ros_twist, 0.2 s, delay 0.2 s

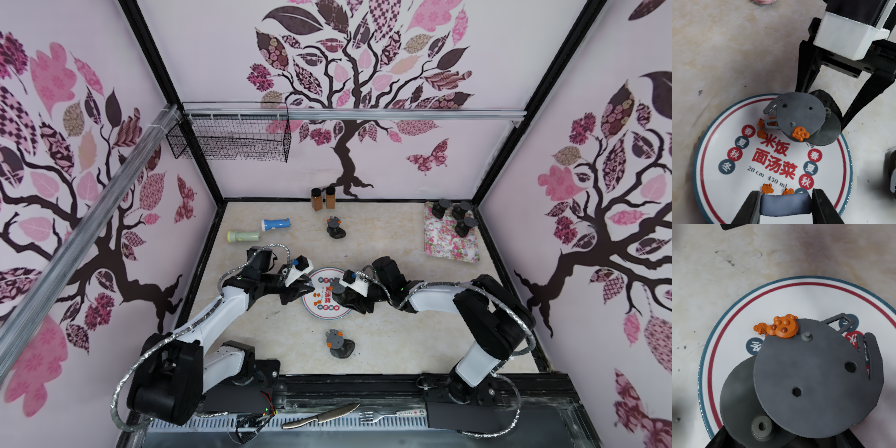R 233 19 65, 8 80 -60, 99 -15 -6, 55. L 232 141 134, 30 -79 -53, -92 -39 6, 29. Camera -145 37 903, 63 4 -78, 7 -100 1

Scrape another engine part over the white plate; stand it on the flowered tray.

right_twist: {linear: {x: -0.003, y: 0.000, z: -0.002}, angular: {x: -0.01, y: 0.01, z: -0.02}}
right_gripper: {position: 0.044}
left_twist: {linear: {x: 0.000, y: 0.000, z: 0.000}, angular: {x: 0.00, y: 0.00, z: 0.00}}
left_gripper: {position: 0.000}
